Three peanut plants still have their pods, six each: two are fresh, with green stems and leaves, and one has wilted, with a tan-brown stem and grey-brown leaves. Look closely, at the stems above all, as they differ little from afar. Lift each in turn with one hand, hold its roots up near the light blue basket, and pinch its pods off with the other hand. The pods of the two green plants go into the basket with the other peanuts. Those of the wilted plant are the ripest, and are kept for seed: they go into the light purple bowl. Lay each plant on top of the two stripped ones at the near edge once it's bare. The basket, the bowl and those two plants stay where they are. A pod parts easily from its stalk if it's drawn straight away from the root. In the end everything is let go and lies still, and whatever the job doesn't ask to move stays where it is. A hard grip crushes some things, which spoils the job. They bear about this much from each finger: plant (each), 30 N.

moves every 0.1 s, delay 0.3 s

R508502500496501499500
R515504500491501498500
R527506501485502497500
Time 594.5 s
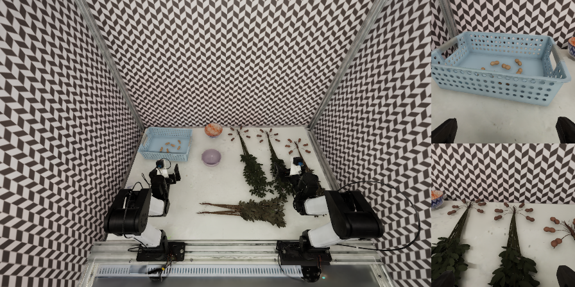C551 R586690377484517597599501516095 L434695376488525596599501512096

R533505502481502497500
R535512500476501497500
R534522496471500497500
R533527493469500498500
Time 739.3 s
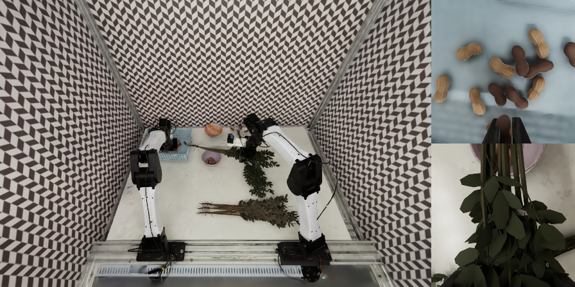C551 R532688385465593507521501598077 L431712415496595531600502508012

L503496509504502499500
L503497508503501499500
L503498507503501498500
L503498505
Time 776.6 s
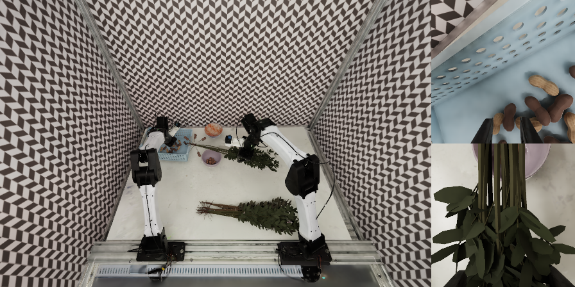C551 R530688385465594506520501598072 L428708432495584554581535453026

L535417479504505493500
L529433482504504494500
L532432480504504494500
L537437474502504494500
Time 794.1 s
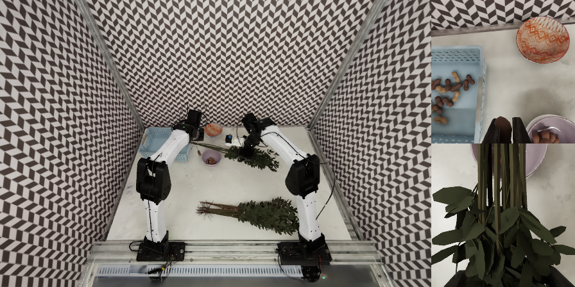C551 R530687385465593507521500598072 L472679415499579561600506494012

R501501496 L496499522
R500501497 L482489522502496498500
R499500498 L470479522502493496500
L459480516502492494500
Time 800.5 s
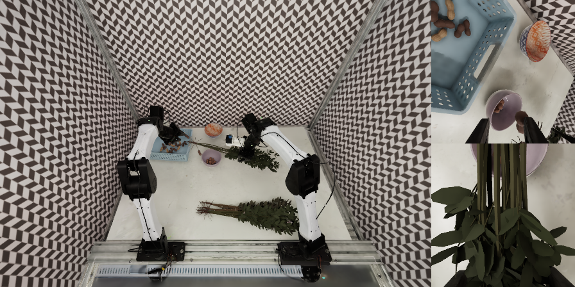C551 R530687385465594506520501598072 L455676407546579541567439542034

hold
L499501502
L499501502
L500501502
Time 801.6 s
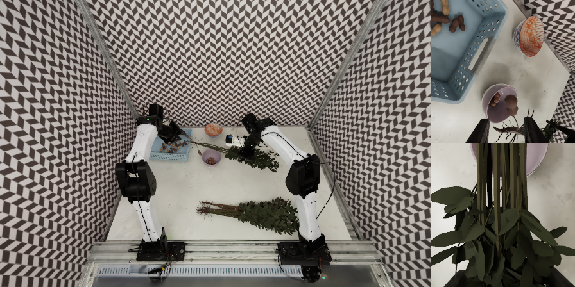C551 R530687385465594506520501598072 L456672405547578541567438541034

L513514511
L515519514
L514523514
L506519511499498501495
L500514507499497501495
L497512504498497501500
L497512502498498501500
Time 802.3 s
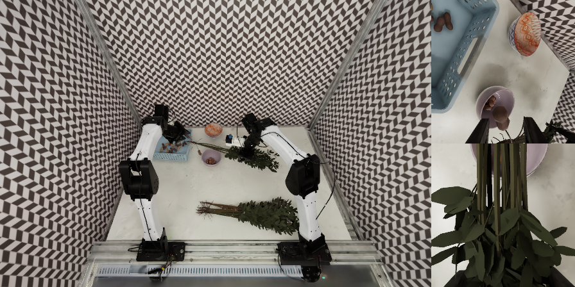C551 R530687385465594506520501598072 L461674408549577541568437538033

L497513501497498501500
L497513501497498501500
L497513500497498501495
L498511499497499501495
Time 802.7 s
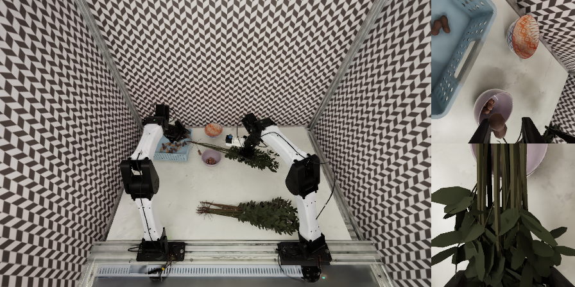C551 R530687385465594506520501598072 L461674409549577542567436538029

L499506499498499501492
L499501500500500500492
L500499500500500500492
L499499499500500500492
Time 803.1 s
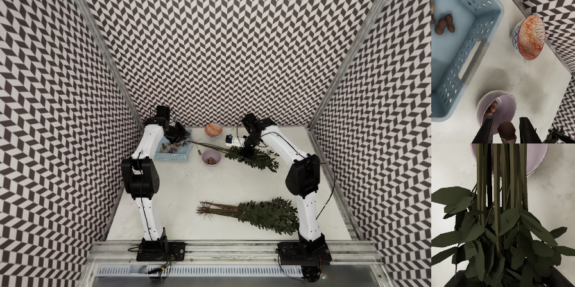C551 R530687385465594506520501598072 L461678409547578541567438540024

L499499499500500500492
L499499499500500500495
hold
hold
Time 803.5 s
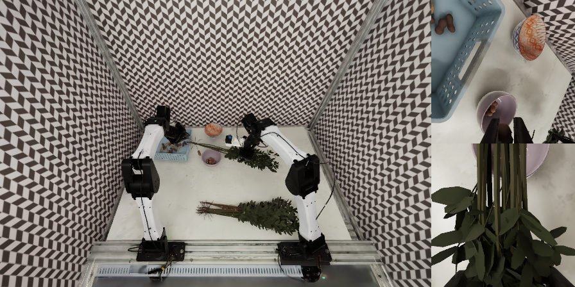C551 R530687385465594506520501598072 L461678410547578541567438541014

hold
L496498502500500500506
L492497506
L488496510
L484494513
L479494515
L475493516
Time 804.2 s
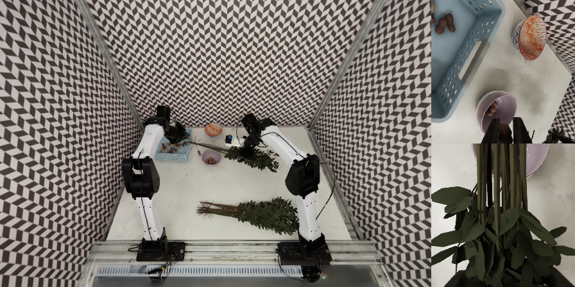C551 R530687385465594506520501598072 L461678410548578540567438541013

L465499517504498506500
L463504515506498509500
L468507511506498510500
L467513512507498512500
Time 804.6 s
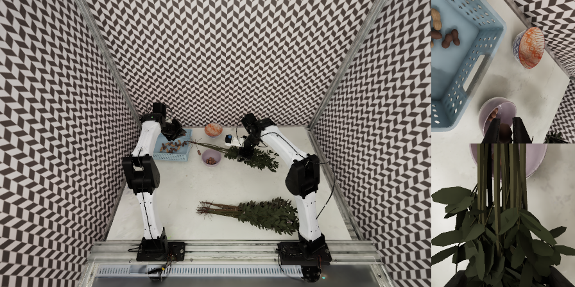C551 R530687385465593507521501598072 L455677415547578542566438541013

L464520513507497514500
L462521513508497515500
L460518515508497516500
L459515517509497517500
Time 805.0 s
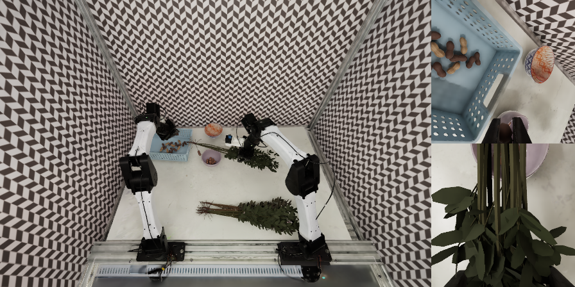C551 R530687385465593507520501598072 L445680418538580546570443542012

L460513518509498517500
L461520517506498517500
L460525516504498517500
L461528515503498516500
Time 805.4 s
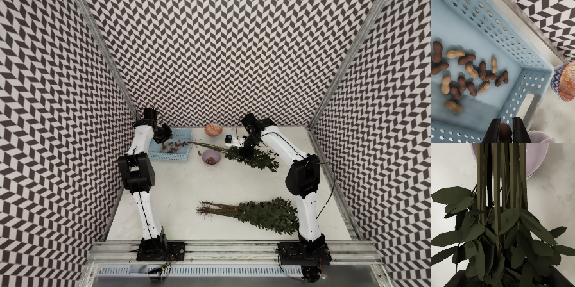C551 R530687385465593507520501598072 L433688420525583549576452543012

L462532512501498516500
L462532512500498516500
L464531512500498516500
L468534511499498516500
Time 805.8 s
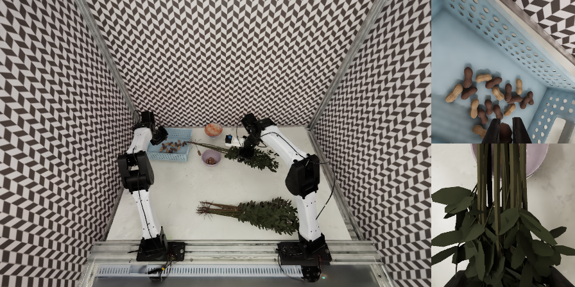C551 R530687385465593507520501598072 L423696423512585552581462544012

L472536511498498516500
L479529509499498513500
L486517507500499509500
L492505506502500506500
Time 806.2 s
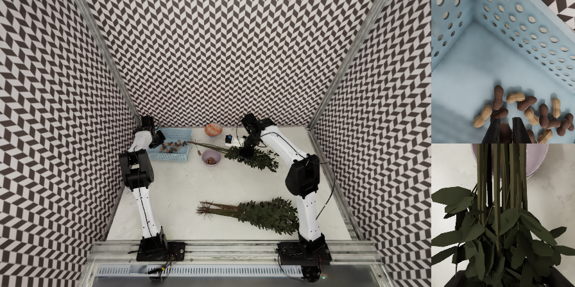C551 R530687385465593507520501598072 L413707424499587549584474547012

L495497506503500504515
L496498505502500503515
L497498504501500502510
L497498504
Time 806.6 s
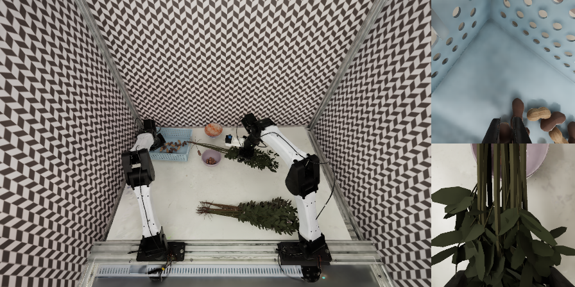C551 R530687385465593507520501598072 L410713425492588547585482549015

L498498504
L498498504
L504482500502502500500
L509465496502503499500
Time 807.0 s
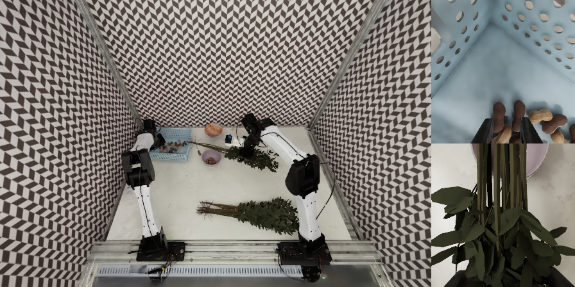C551 R530687385465593507520501598072 L409713425491588547585483549026

L521450484502503497500
L531435473503504496500
L529438477504504496507
L536442471504504495507
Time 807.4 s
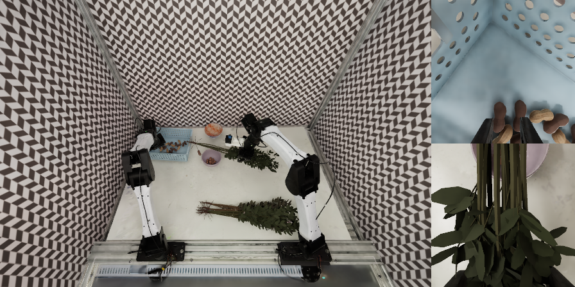C551 R530687385465593507520501598072 L409713425491588546586484549026

L541453464501503494500
L548462451498503493500
L552457449499504493500
L548456454501503493500
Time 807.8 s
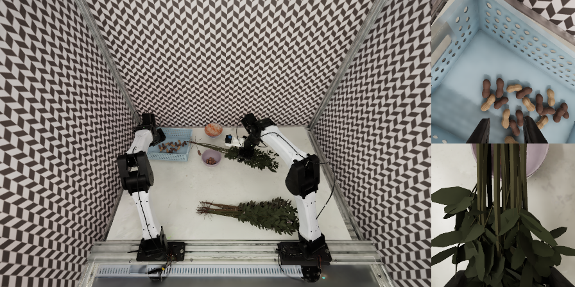C551 R530687385465593507520501598072 L416696419493586551588481544033

L541460459501502493500
L536469462499501494500
L526482470498500494500
L527485469497500495500
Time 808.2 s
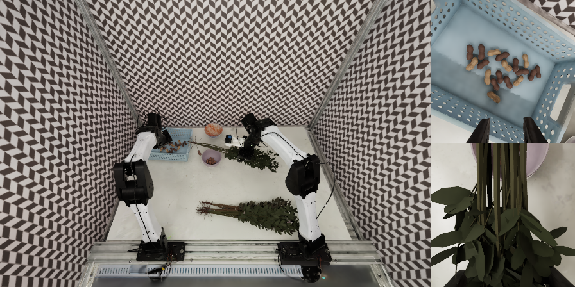C551 R530687385465593507520501598072 L431684407498586551589478540033

L530483467497500495500
L535478463498501495500
L527479469499500496500
L527480470499499496500
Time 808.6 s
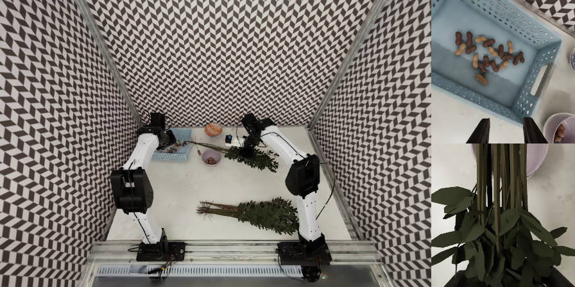C551 R530687385465593507520501598072 L439679400502586551589476538033

L528485471498499496500
L536487468497500496500
L528489472498499496500
L528489474498498496500
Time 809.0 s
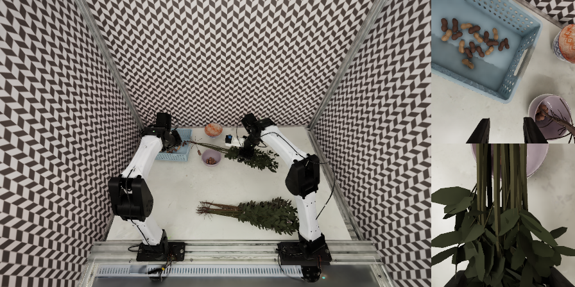C551 R530687385465593507520501598072 L449673394506586551589473536033

L528492475498498497500
L532494475498498497500
L529494477498499497500
L520495478498498497500
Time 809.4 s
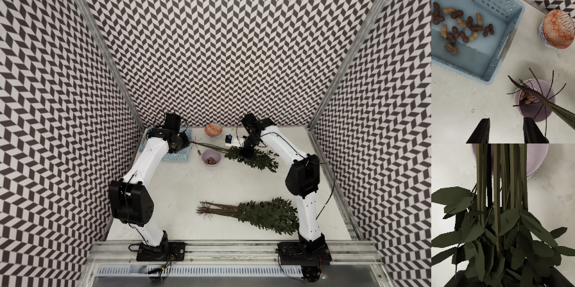C551 R530687385465593507520501598072 L460671389509586550590471534033

L513497480499497498500
L512498481499497498500
L511498482499498498500
L509497485500498498500
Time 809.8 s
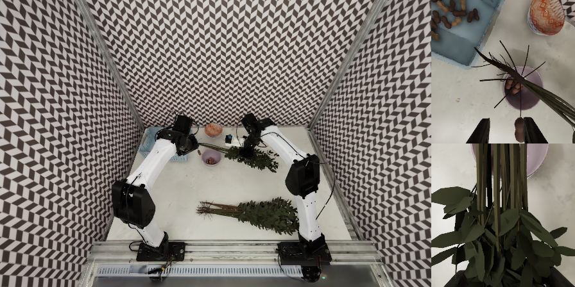C551 R530687385465593507520501598072 L470671385512586549590470532033

L506496486
L506496487
L507494488501498498500
L507494489501498497500
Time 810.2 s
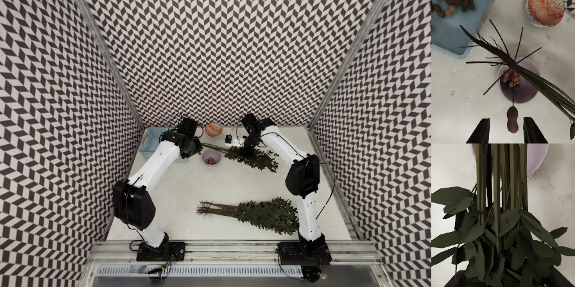C551 R530687385465593507520501598072 L474672383512587547590470533033

L505494490501498498500
L502494491
L500493491
L499493492
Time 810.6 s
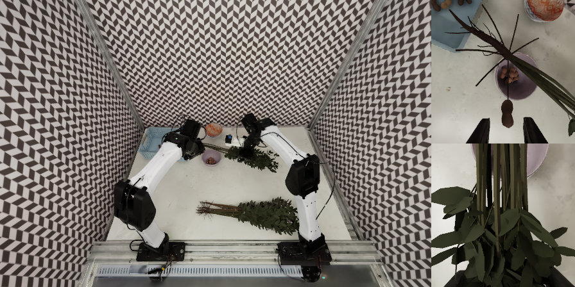C551 R530687385465593507520501598072 L477673381512588547589470533033

L498493492
L499493493
L499496495
L499500497
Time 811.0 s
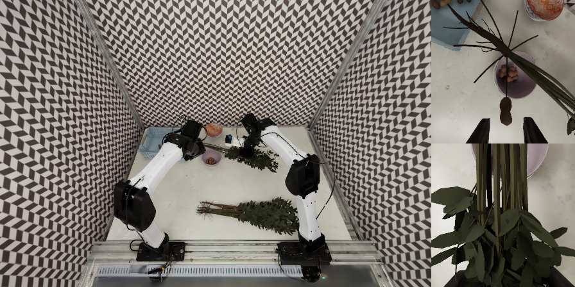C551 R530687385465593507520501598072 L477673380512587547589469534033

L499503498
L499503499
L499502499
L499502499
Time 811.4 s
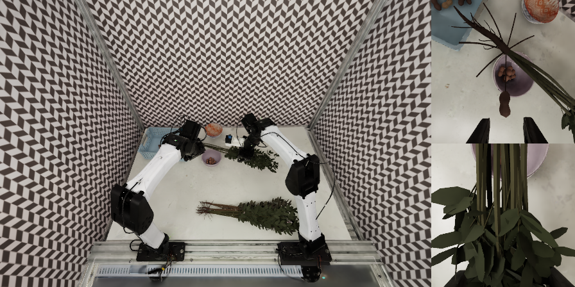C551 R530687385465593507520501598072 L477671379513586549588467534033

L500502499
hold
hold
hold
L502511506
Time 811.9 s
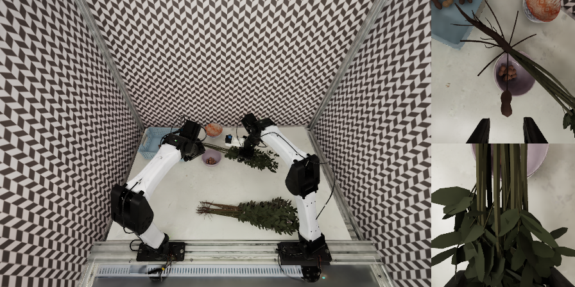C551 R530687385465593507520501598072 L477671379513587548588468534033

L504520511
L505525515
L506525518
L505517516502501499495
L503508512503500499495
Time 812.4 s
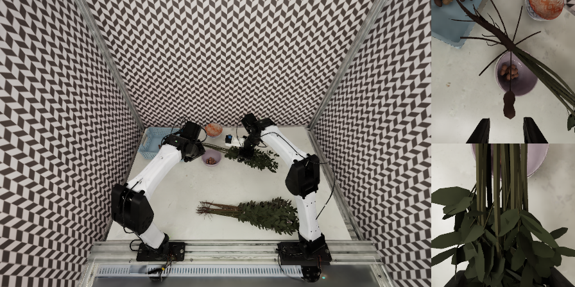C551 R530687385465593507520501598072 L477674379512587547589469535033

L502502510503500498500
L502500508
L501501507
L501502506
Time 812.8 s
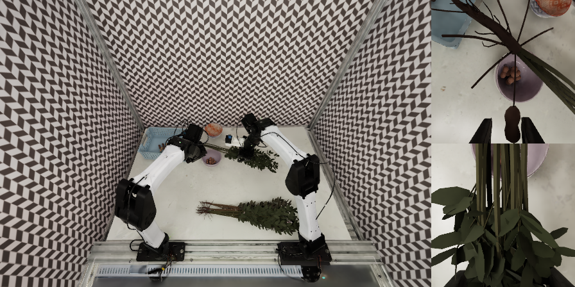C551 R530687385465593507520501598072 L478679381512588547589469535029

L501502505501501500495
L501502503500501500495
L501503502499501500492
L500502501499501500492
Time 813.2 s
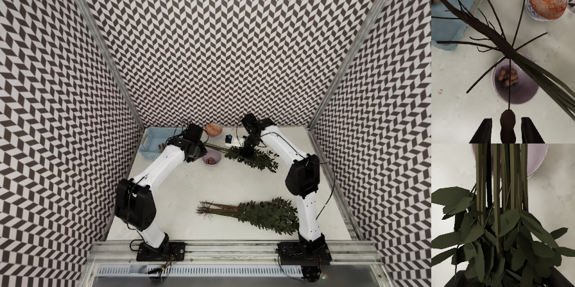C551 R530687385465593507520501598071 L479678382513586549588468534028

L500500501500501500492
L500499500500500500492
L499499500500500500493
L498499499
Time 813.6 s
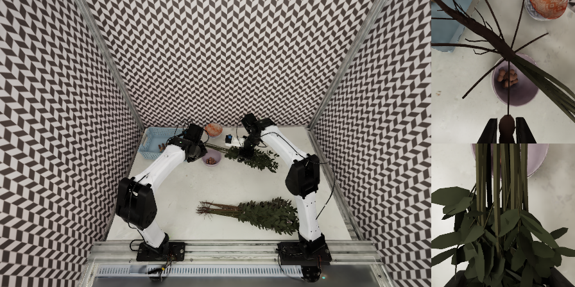C551 R530687385465593507520501598071 L479679383513587548589468533017

L498500499
L498499499
L498499499
L500500494
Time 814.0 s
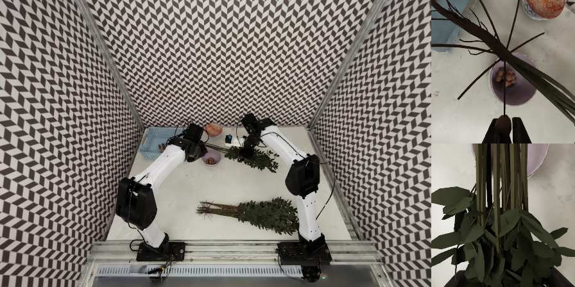C551 R530687385465593507520501598071 L479679383514586548589467533012

L502500489
L504500483
L505500478
L507499474
R499500504 L510498472
R499499506 L494496476499501502500
R499499506502503501500 L477494482498502504500
R501501502 L466491491499502506500
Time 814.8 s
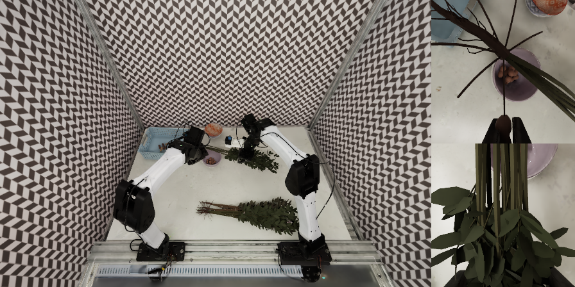C551 R530688383466594504518502598071 L480680379513586549589468533012

R502503499 L462495502499504506500
R503503497 L466501508499506506500
R503504496 L467504515499507505500
R503503496 L480503512499507504500
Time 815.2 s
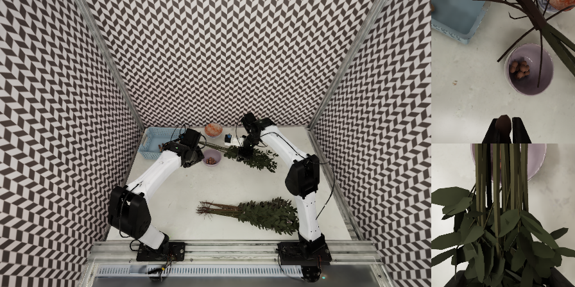C551 R529687386464593508521500598071 L473679376509588547590473534012

R502503496 L484506517499508503500
R502501497 L483505522499508503500
R501500498 L479505528500508502500
L483502523501506502500
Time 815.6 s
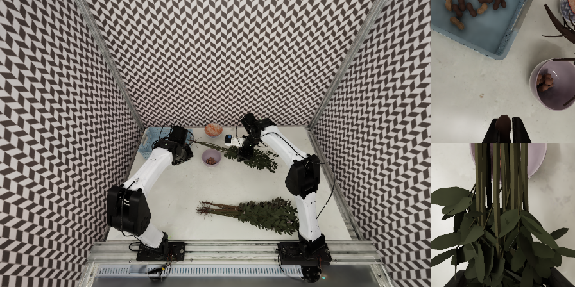C551 R529687385465593507521500598071 L460682379503589544592480534012

L485503523501507502500
L486502527502507502500
L481504534501507502500
L484504527501506501500
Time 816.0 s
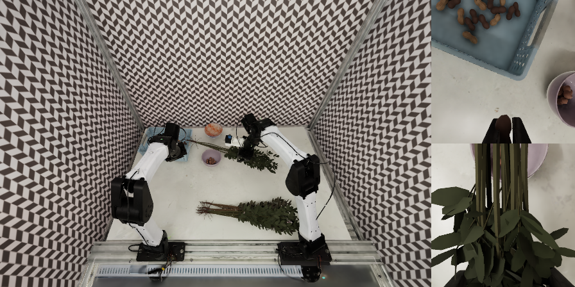C551 R529687385465593507521500598071 L451685385501591541594485532012

L485505526501506501500
L485506527501507501500
L481507533501507502500
L486507526501506501500
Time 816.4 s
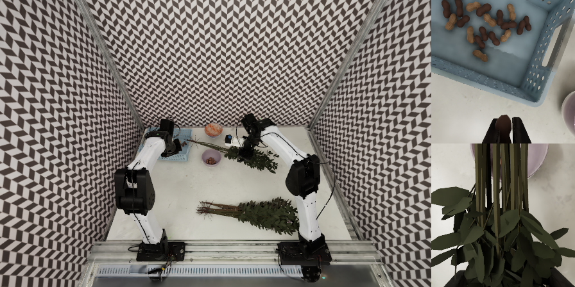C551 R529687385465593507521500598071 L443689393499592539595489529012

L486510523500506501500
L486511524500506502500
L482513531500506502500
L486512524500505501500
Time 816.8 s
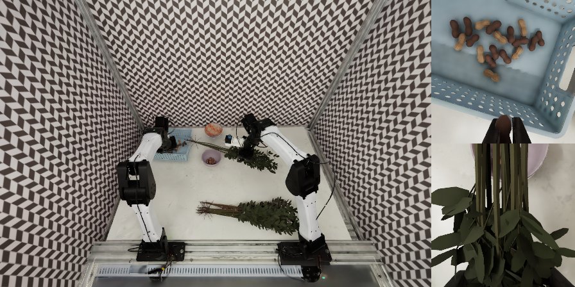C551 R529687385465593507521501598071 L435692401498592538596492526012

L486516521499505501500
L487517521498506501500
L487517525499506502500
L488517521499505501500
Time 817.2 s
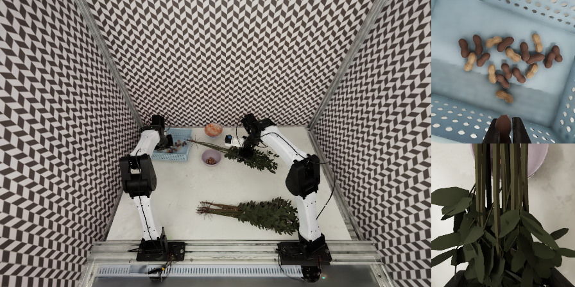C551 R529687385465593507521500598071 L428697408496593537597495523012

L493518513498505501500
L497515510499505500500
L500513509499505500500
L501512509500504500500
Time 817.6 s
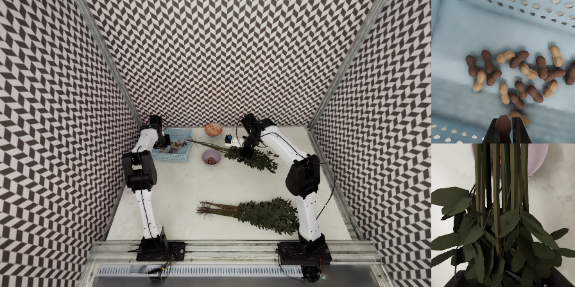C551 R529687385465593507521500598071 L422703414494593535598498520012

L501510509501503500500
L502508509
L501507510501502500500
L501508511
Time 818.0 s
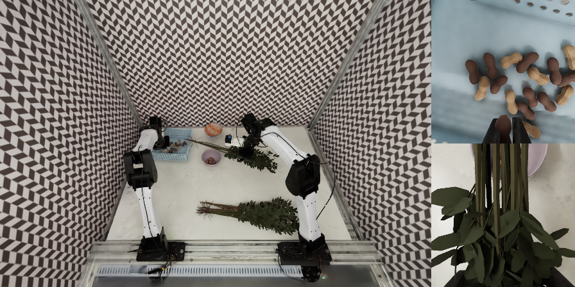C551 R529687385465593507521500598071 L420708415494594533599500517012

L501508511
L501506508
L502503507
L503500508
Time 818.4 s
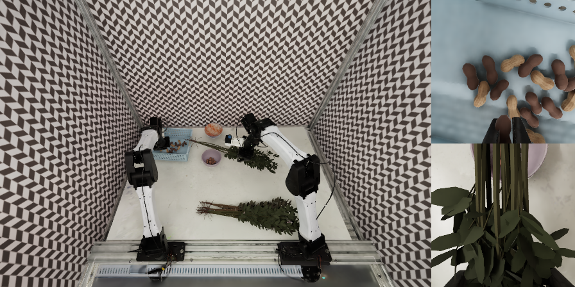C551 R529687385465593507521500598071 L420711416494595532599501515012

L503499508503502499500
L504499508503502499500
L504499508
L503499506
L503500505
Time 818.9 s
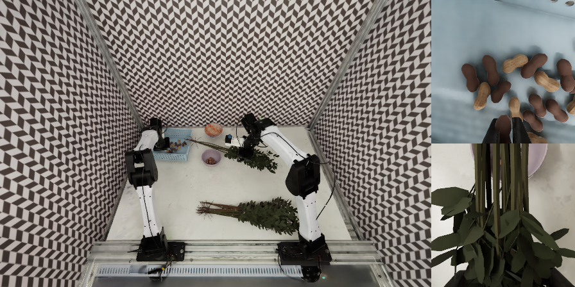C551 R529687385465593507521500598071 L419712417494595531599501515012

L503500503
L503500502
L502500500
hold
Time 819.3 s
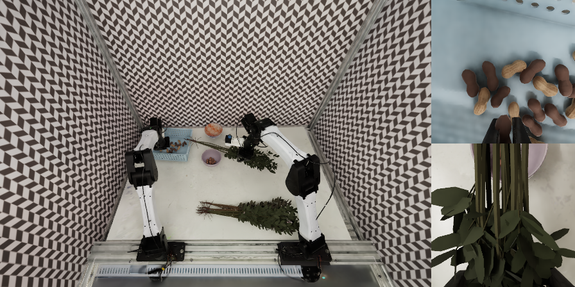C551 R529687385465593507521500598071 L419712418494594533599501514012

hold
hold
L500500499499500500515
L500500499499500500515
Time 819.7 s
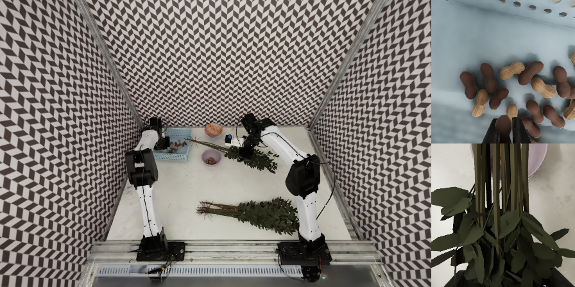C551 R529687385465593507521500598071 L420712418495594534599500514012

L500500499500499500510
L500501498
L500502498
L500502498
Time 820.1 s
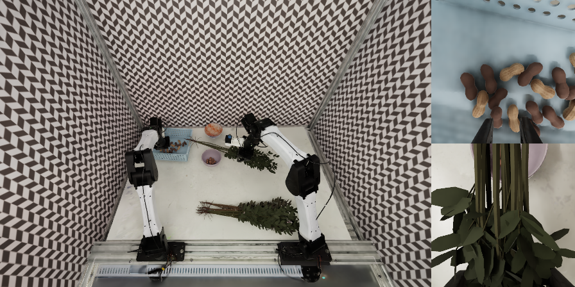C551 R529687385465593507521500598071 L420712419495594534599500514026

L500502498
L500502498
L500502498
L500502498
L500501498
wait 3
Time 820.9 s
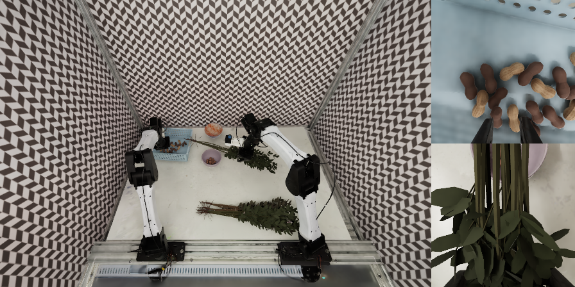C551 R529687385465593507521500598071 L420712419495594534599500514026

L501489499501505501500
L503480498502509501500
L509467490503516501500
L516454482505522500500
L524444471508526500500
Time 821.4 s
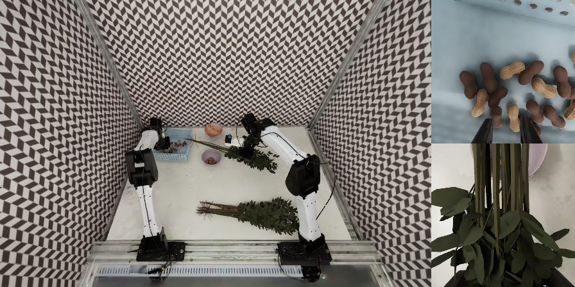C551 R529687385465593507521500598071 L420712418495594533599500514026

L529439467510528500500
L530446467511526499500
L529456471511525499500
L529466473509523499500
